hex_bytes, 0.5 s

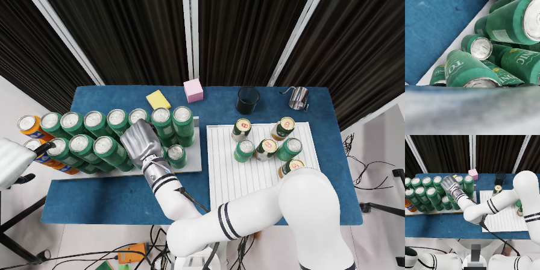R -160 584 209, -20 97 15, -71 -25 66, 64, tips -27 84 132, -36 136 143, -42 84 99, -60 84 95, -65 80 62. L -426 559 151, 15 97 21, 56 -26 79, 85, tips 19 76 138, 31 149 143, 34 83 89, 46 79 72, 62 74 65. Camera 861, 0 93 38, 100 0 0

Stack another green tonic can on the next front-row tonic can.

92A94B8E87DC7D082DD5E80080080080080080080080080080080080080080080084277D7D77D880B7EA144800800800800800800800800800800800800800800800
